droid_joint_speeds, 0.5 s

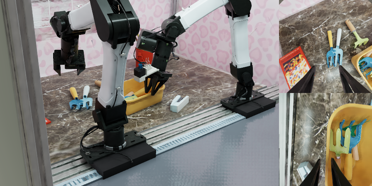R joints 62 101 69 -41 -5 -38, 163 38 83, 5 30 -95, 98 17 11, 28. L joints 1 78 56 -37 9 21, 339 284 154, 52 -16 -84, -37 -93 -6, 58. Camera -725 739 562, 74 -54 -40, -59 -81 1

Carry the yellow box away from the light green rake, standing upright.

[0.01, 0.08, -0.05, 0.14, 0.01, 0.00, 0.72, 0.00, 0.00, 0.00, 0.00, 0.00, 0.00, 0.40]
